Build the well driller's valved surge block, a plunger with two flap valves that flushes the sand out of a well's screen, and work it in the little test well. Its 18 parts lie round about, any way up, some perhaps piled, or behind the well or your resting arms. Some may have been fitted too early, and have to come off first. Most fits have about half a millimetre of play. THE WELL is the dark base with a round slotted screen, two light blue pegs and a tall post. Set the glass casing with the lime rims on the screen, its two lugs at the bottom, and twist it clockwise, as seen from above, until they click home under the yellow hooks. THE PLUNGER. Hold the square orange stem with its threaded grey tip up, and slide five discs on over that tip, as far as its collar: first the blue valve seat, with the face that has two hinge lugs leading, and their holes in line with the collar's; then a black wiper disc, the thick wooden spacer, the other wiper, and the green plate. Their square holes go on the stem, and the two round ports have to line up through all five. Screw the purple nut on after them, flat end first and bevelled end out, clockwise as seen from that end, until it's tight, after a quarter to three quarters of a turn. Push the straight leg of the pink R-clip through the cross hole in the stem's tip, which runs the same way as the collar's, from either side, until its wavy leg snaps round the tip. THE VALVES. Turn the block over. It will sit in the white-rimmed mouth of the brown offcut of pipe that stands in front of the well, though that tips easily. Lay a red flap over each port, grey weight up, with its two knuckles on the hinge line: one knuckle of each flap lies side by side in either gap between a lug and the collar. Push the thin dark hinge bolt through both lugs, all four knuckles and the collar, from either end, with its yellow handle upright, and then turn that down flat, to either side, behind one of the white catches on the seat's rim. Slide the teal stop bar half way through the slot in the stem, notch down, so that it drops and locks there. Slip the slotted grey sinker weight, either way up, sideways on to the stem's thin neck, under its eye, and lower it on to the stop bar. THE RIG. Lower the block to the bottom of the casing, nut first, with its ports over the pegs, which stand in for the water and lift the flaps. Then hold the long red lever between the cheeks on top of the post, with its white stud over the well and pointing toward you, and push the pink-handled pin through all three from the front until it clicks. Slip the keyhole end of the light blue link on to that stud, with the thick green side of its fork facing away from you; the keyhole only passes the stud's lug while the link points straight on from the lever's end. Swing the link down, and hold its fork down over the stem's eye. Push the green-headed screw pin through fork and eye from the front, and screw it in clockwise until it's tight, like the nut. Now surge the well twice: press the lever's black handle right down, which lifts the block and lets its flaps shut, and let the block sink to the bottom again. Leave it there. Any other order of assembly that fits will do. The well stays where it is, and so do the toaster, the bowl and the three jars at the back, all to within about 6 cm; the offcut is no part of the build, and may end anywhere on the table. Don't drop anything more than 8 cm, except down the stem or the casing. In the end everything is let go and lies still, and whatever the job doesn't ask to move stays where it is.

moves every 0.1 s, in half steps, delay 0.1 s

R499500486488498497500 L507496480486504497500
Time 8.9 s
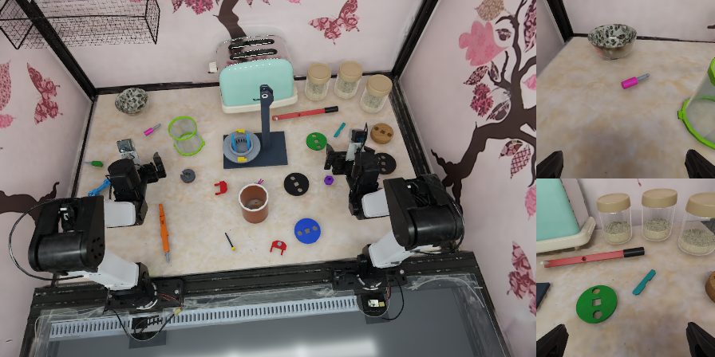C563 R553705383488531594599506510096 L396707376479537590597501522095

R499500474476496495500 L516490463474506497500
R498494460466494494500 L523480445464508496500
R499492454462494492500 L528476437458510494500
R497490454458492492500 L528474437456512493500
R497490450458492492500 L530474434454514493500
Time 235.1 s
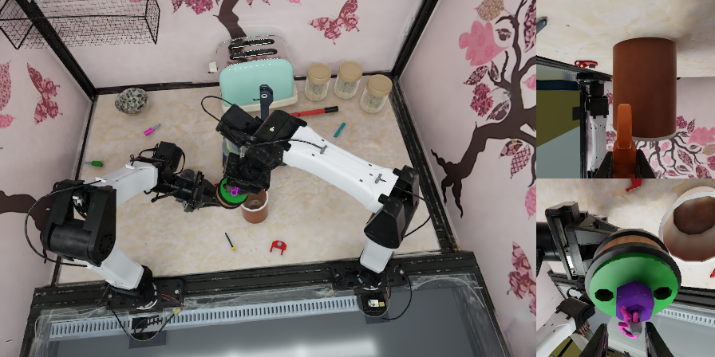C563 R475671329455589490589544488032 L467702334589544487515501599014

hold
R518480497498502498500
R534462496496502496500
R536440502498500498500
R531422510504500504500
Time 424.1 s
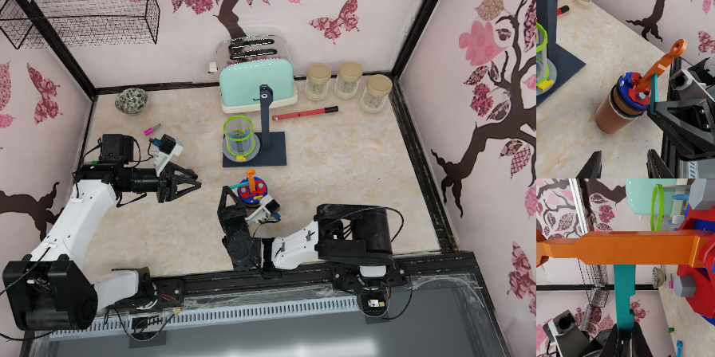C563 R470678334473497596500600503011 L453677340590539520538454420035

R504500502
hold
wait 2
R504500500500500502509
R508500502
R512500503
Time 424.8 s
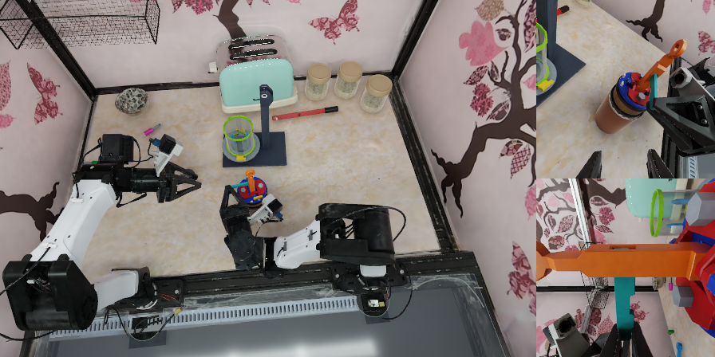C563 R471678335473497596500600503011 L453677340590539520538454420035

R514500503
R514502503
R514502503
R508502502
R504502502
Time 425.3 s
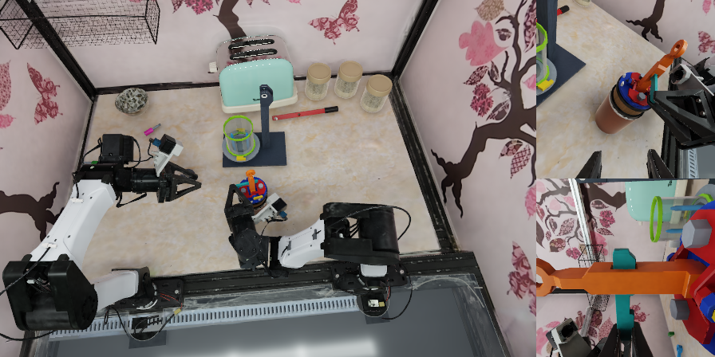C563 R474678336474497596500600504011 L453677340590539520538454420035

hold
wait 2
R504502500
R508502502
R514502503
R516502505
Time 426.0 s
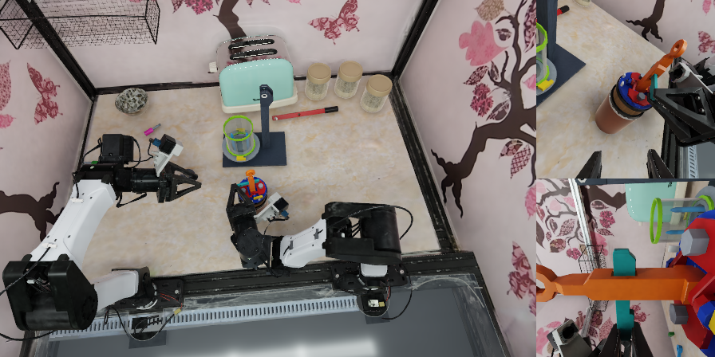C563 R475678336473497596500600504011 L453677340590539520538454420035

R516500505
R514500505
R508500502
hold
hold
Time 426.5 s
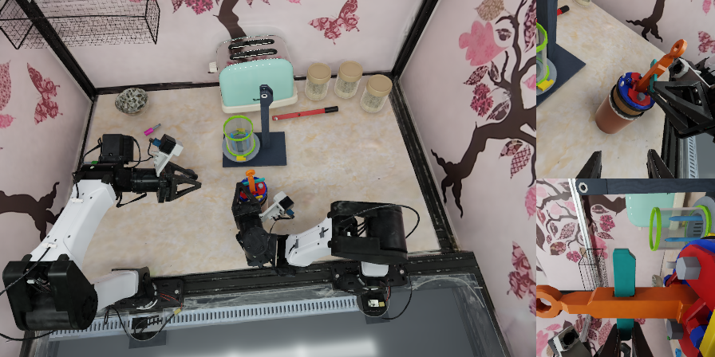C563 R478678337474497597500600504011 L453677340590539520538454420035

hold
R498500500500498500516
R500500500500498500516
R500500500500498500510
hold
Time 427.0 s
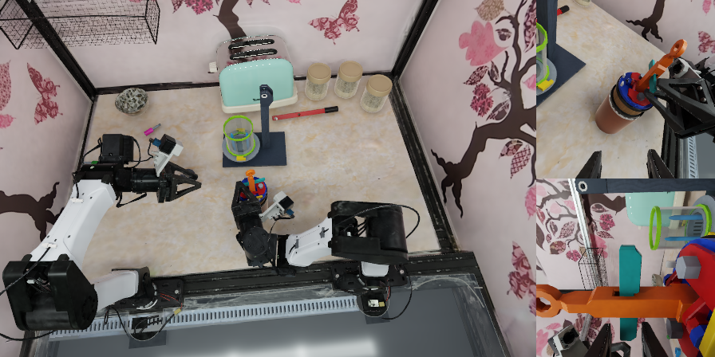C563 R478678337473497596501600504026 L453677340590539520538454420035

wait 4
R500500492
R501500484
R499500476500502502500
R500500470
R500502460
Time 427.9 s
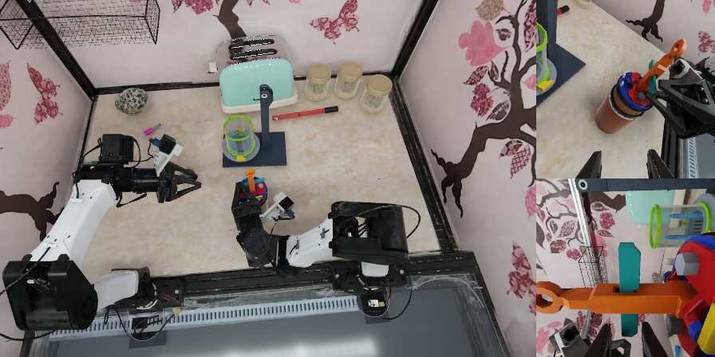C563 R478678335472497596500600504026 L453677340590539520538454420035

R500502460
R502504464498506498500
R502506470498506496500
R499506474500506496500
R497502476
